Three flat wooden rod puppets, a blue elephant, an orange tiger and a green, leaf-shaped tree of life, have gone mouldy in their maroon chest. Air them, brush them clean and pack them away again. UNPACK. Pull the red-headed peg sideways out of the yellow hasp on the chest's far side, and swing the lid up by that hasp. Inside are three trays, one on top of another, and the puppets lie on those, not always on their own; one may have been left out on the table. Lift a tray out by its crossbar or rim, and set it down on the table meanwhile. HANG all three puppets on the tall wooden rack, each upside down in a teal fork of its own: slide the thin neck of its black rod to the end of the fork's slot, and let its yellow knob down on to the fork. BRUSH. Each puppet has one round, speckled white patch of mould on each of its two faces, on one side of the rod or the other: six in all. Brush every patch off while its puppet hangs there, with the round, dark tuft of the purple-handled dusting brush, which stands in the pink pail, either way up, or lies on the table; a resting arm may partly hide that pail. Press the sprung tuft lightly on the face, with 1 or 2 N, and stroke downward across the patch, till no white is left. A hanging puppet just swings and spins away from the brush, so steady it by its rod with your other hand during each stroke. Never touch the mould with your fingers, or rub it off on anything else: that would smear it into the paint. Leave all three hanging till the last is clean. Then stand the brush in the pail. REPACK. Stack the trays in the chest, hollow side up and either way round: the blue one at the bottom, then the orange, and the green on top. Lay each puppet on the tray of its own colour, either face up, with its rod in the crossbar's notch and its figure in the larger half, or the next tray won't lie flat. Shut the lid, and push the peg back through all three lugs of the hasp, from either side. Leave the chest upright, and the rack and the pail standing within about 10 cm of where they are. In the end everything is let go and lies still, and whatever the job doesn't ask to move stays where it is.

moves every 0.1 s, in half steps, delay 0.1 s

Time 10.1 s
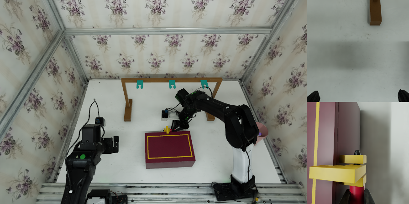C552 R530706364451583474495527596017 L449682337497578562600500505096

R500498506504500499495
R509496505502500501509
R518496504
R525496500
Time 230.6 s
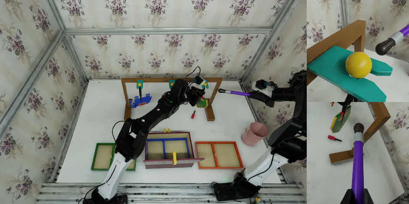C552 R621658388438560550533462587015 L569671402585524547549497413012

R497502497
R497502497
R497502497
R497502497
hold
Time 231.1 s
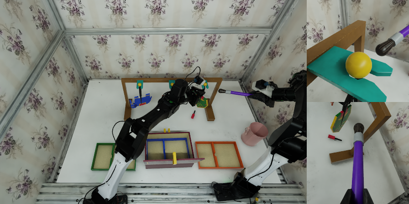C552 R621658388438561550533463587015 L570671403585524547549498413012

hold
hold
hold
hold
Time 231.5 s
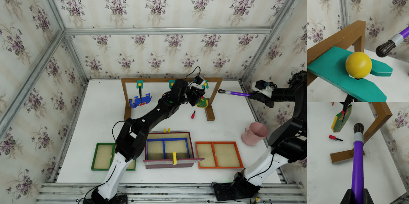C552 R621658388438561549534464587015 L570671403585524547549498413012

hold
R482494477496514505490 L500500500500488500490
R465492457493528510490 L499500502500474500490
R454484441491538514490 L494500506500462500490
R455472444496546513490 L492500504495454503490
R457478452495548515490 L491500503492450504490
